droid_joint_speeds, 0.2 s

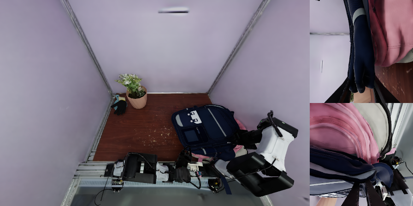R joints -51 72 71 -91 -7 42, 132 -429 185, 8 11 -99, -100 6 -8, 9. L joints -95 120 52 60 -62 83, 113 -153 120, 85 -53 -8, -6 5 -100, 37. Camera -51 61 790, 64 1 -77, 0 -100 -1

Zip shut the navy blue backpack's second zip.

[0.00, 0.00, 0.00, 0.00, 0.00, 0.00, 0.97, 0.00, 0.01, 0.02, -0.02, -0.02, -0.01, 1.00]
